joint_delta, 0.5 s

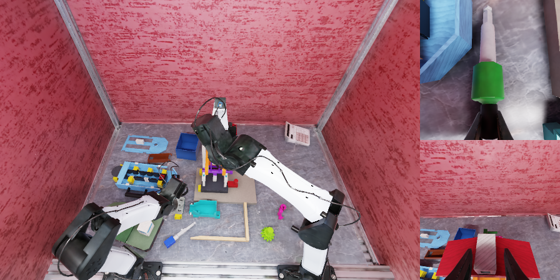R joints 55 108 121 -47 50 29, 376 16 390, 93 -1 -36, -1 -100 0, 36. L joints -31 81 32 -18 -11 -24, 256 188 25, 43 -3 -90, -10 -100 -1, 17. Camera -122 37 898, 65 1 -76, 2 -100 1

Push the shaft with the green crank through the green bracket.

R545463474418518566501 L513433631309508522483
